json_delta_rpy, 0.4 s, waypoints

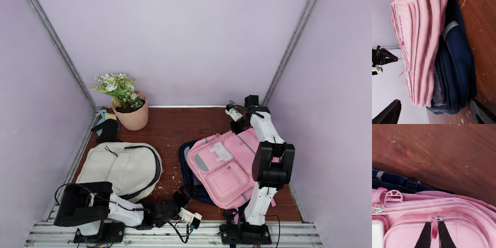R 457 -308 146, 39 20 -90, 50 -87 2, 7. L 141 -79 75, 62 -68 -39, -26 29 -92, 84. Camera -120 -71 876, 64 2 -77, 1 -100 -1

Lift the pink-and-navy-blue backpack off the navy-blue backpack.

{"right": {"position": {"x": 1.7, "y": -2.7, "z": 0.2}, "rotation": {"roll": -0.2, "pitch": -0.2, "yaw": -0.9}, "grip": 0.00}, "left": {"position": {"x": 0.0, "y": 5.0, "z": 9.2}, "rotation": {"roll": -3.2, "pitch": -2.5, "yaw": 0.4}, "grip": 0.98}}
